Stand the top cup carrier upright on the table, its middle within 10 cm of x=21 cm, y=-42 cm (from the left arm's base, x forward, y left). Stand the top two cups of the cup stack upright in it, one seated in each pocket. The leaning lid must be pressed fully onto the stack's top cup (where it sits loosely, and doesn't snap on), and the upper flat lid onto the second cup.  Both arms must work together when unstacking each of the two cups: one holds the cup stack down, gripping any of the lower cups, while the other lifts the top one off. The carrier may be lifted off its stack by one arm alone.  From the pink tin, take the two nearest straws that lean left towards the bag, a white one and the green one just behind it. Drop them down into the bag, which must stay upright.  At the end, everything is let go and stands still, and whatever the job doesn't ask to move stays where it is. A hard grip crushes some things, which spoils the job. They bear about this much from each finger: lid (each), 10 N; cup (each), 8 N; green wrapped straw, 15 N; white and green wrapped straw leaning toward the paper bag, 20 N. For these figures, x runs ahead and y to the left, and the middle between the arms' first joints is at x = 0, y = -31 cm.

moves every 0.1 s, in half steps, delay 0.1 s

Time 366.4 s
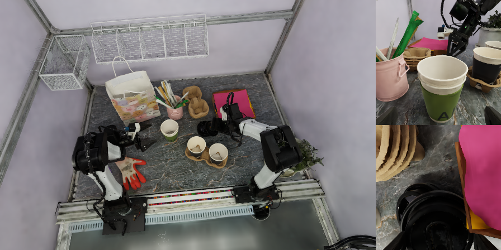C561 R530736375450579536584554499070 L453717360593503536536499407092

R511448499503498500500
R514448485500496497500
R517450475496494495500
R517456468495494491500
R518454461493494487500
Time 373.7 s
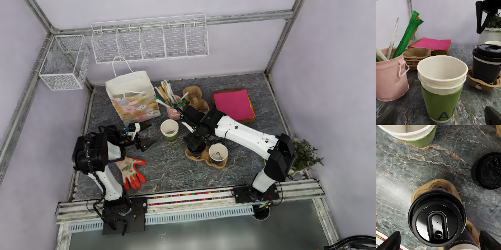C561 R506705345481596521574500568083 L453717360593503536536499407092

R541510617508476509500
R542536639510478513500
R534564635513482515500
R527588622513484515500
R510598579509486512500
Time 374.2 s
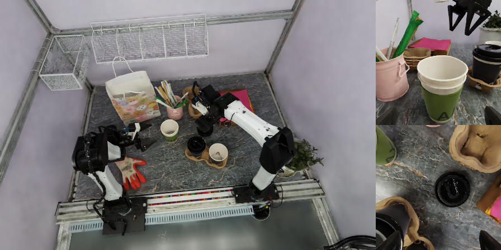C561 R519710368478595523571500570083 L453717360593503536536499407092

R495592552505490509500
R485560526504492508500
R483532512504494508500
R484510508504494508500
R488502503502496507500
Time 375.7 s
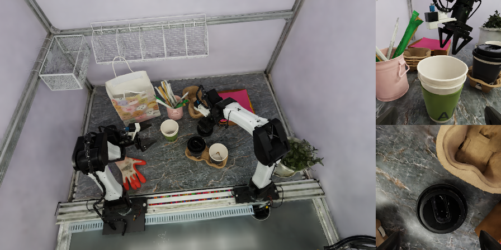C561 R520725376473594522568502574083 L453717360593503536536499407092

hold
R503524500497502498500
R502544497495502496500
R498552506498502499500
R491550515503502502500
R488540521509502505500
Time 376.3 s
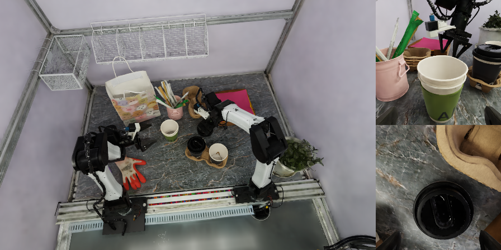C561 R520732375474595519568503574083 L453717360593503536536499407092

R487536523511502506500
R492524514508502503500
R495512509
R498502506
hold
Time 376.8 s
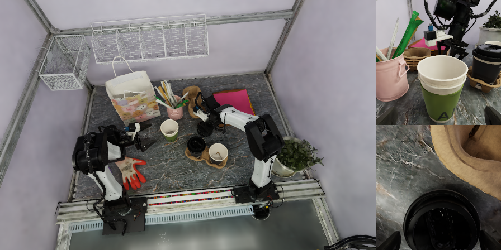C561 R519738377473594522568502574083 L453717360593503536536499407092

hold
hold
hold
hold
R501498498498500499485
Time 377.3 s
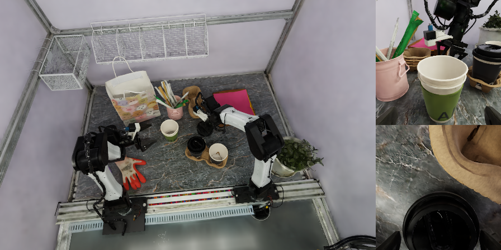C561 R519738377472593523568502574083 L453717360593503536536499407092

R501498498498500499485
R502500497498500499492
R501500498
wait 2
R500474503500500500500
R498448506503500502500
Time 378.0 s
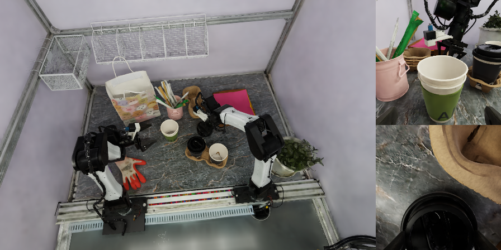C561 R519738377472593523568502574070 L453717360593503536536499407092

R507424488496502499500
R515400474492502497500
R529372449492502497500
R542358426490504497500
R551360405494506498500
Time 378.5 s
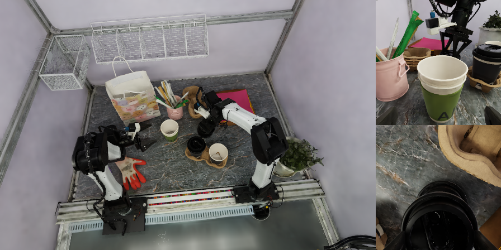C561 R521726373475595518568504573070 L453717360593503536536499407092

R554368398500508500500
R554392385506508499500
R550412377510510500500
R541458362507506498500
R535490363502506497500
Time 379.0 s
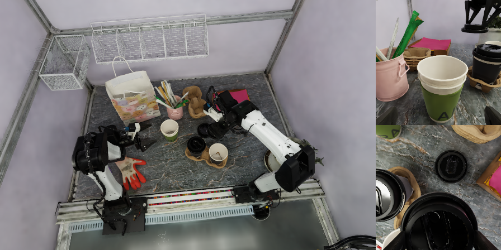C561 R530702352474594523570502572070 L453717360593503536536499407092

R521516388501504498500
R510526415503502502500
R504528455503502502500
R499524482505502504500
R495508504506504505500
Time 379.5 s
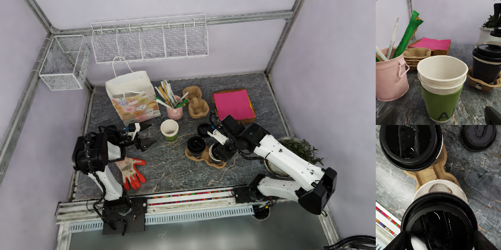C561 R534706330475595520567502574070 L453717360593503536536499407092

R490498510508502506500
R489490511509502507500
R489488511509502507500
R491490511508502506500
R493490509508502506500
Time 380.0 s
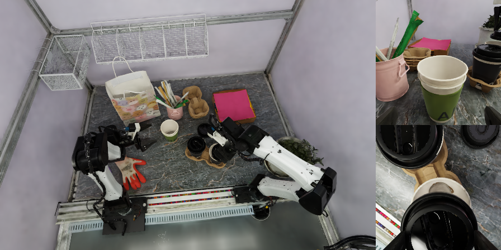C561 R534707330475595520568502573070 L453717360593503536536499407092

R494492508506500505500
R495494506
R498498503
hold
hold
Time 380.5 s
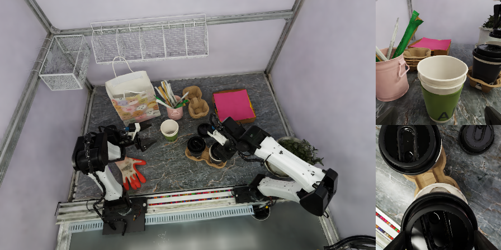C561 R533706331473593523568502573070 L453717360593503536536499407092

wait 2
R495520506498500496500
R492538514
R489536514
R489524514502500501500
R490504513
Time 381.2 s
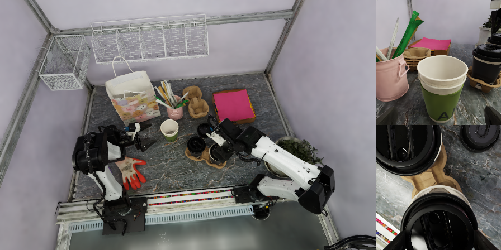C561 R533711332475594522568501573070 L453717360593503536536499407092

R493500509
R495498506
R499498504
hold
hold
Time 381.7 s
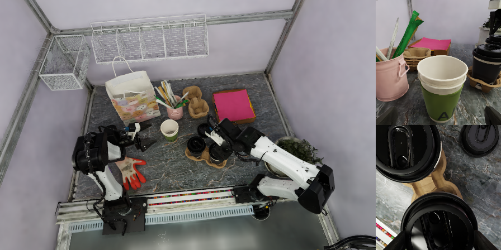C561 R531711333473594523568501573070 L453717360593503536536499407092

hold
R498504499
R498508499
R498514499
R500514500
R499514502
R499512502
R500514500
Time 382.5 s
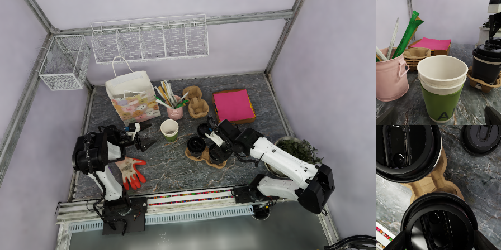C561 R531714333473594523568501573070 L453717360593503536536499407092

R501516498
R502520497
R501518498
R500500500500500500500
hold
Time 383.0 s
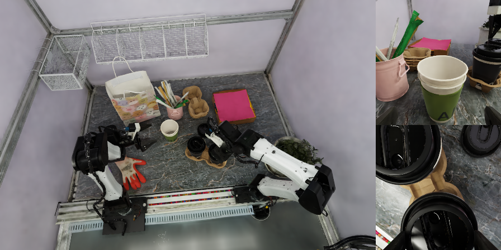C561 R531715333472593525568501573070 L453717360593503536536499407092

hold
hold
R500502500498500499513 L504486498498494499460
R500502500498500499513 L505470496495488496460
R500486500498500499508 L498446519488456486460
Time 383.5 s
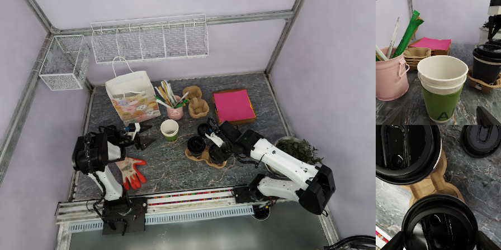C561 R531715333472593525568501573079 L453717360593503537537498407064

R499468502 L489422547484428478472
R511438506504516501500 L492426552481414475481
R523412510512534504500 L492432552481412473494
R545416527521552512500 L490448545482414474500
R561426539529564518500 L484466543482414474500
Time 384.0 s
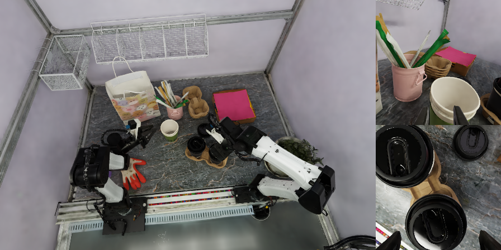C561 R532706335473592530573500568082 L456707363574501567566483427026

R580450554531560522500 L480474543483416477500
R590466567531554522500 L477474543484418475500
R595492571527544518500 L477484540483418477500
R589506569522532514500 L476494537482418478500
R575514560515520509500 L478498538482416478500
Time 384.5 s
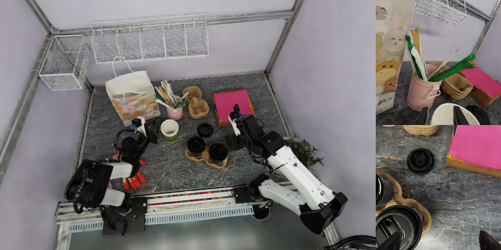C561 R549700344480582554594499535082 L460702367542501591586468461025

R562516551511512506500 L475496536482414478500
R537506537509506505500 L476502537480410477500
R523498526509504505500 L476516537477408477500
R506494515509500505500 L482516547479416478500
R499494512506498505500 L486512555482426481500
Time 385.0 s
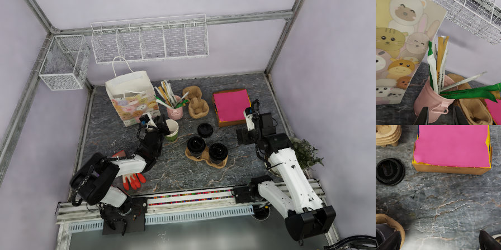C561 R562703351487580559598500521082 L463700375500509600589454504025

R494498508505496504500 L488500561493452487500
R494496508505496504500 L495496565499476492500
R495494506505496504500 L490504545498488499500
R497496508505498504500 L484508533497490500500
R495498506 L491506515
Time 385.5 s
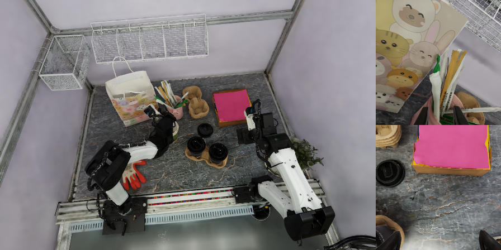C561 R562703352486579560598501522082 L462699386478513597581448526025

R496498505 L498504509
L501504506
L501502506
L501502506
L501502506
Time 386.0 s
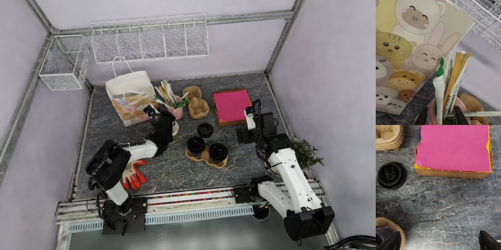C561 R562702353485578561597501523082 L462699387477514596581448527025

L501502506
hold
hold
hold
hold
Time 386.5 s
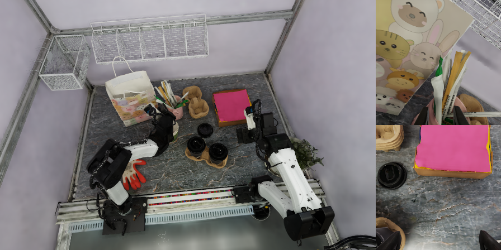C561 R562702353485578561597501523082 L462700388477514596581448527025

hold
hold
hold
L499502512
L496504525
L496504532
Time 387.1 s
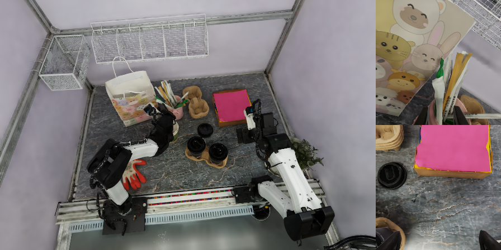C561 R562702353485578561597501523082 L461700389475514596581448528025

L500504530500506500500
L504502528501508498500
L505502526502510501500
L504500524502508501500
L505496516503506500500
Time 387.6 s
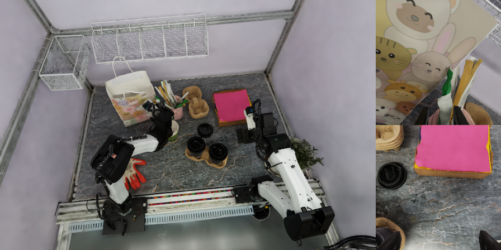C561 R562702353485578561597501523082 L458702394473515595580449530025

L510492510503506500500
L511490506503506500500
L512492504503506500500
L510496503503506500500
L510496503503506500500
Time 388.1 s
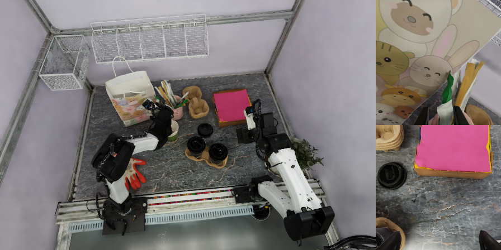C561 R562702353485578561597501523082 L458701396473515595580448530025

L509496502503506500500
L507494501
L504496501
hold
hold
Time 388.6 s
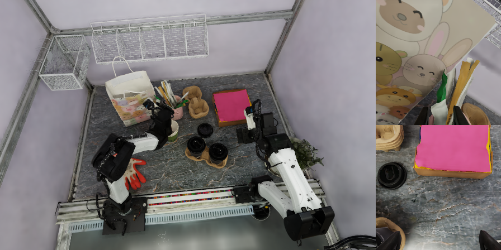C561 R562702353485578561597501523082 L459701396476514596581448528025

hold
hold
hold
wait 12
L498502499499500502481
L498502499499500502481
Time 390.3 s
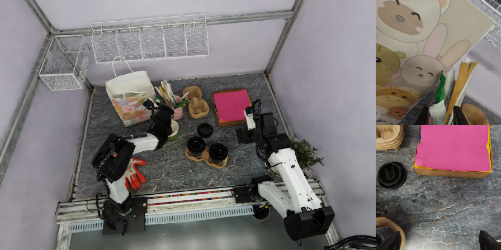C561 R562703352485578561597501523082 L459701396476513596581448527020

L498502499499500502491
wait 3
L501480496502498501500
L503460492505496504500
L502456491500496513500
L497450490497494520500
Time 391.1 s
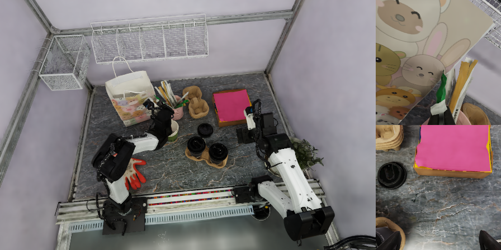C561 R562703352485578561597501523082 L459701396476513596582449527005

L497440490498492522500
L499432489500492520500
L497428488503492515500
L497424485506492512500
L494424485505492509500
